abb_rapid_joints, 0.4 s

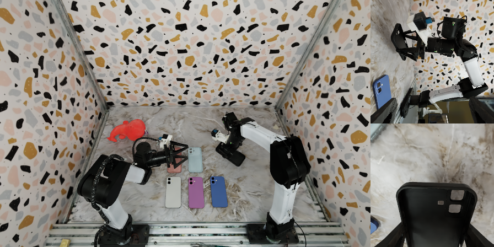R joints 20 113 83 -54 -1 -31, 368 -172 62, 10 4 -99, 77 -64 5, 74. L joints -19 97 27 68 58 -89, 291 54 177, 22 -98 0, 1 0 100, 93. Camera -136 61 893, 64 -1 -77, -1 -100 1
T_ROB_R: MoveAbsJ [19.6,112.9,83.3,-54.2,-0.6,-30.7], vmax, fine, tool0;
T_ROB_R: g_MoveTo 74.3;
T_ROB_L: MoveAbsJ [-19.1,97.2,27.4,68.5,58.0,-89.3], vmax, fine, tool0;
T_ROB_L: g_MoveTo 93.0;

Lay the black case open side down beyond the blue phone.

T_ROB_R: MoveAbsJ [19.0,103.8,77.4,-47.9,-8.1,-19.0], vmax, fine, tool0;
T_ROB_R: g_MoveTo 67.5;
T_ROB_L: MoveAbsJ [-19.9,97.2,27.4,69.0,57.0,-89.4], vmax, fine, tool0;
T_ROB_L: g_MoveTo 94.0;
